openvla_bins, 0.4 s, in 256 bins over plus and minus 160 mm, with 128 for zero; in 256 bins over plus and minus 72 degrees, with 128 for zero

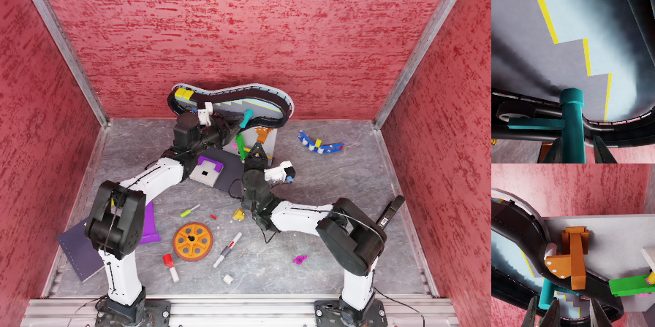R 37 -43 920, 11 -82 57, -4 57 82, 25. L -21 -126 917, 80 -44 41, 16 -50 -85, 28. Camera 962, 3 -57 -82

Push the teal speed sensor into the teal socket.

128 128 128 128 128 128 69 128 128 128 128 128 128 77
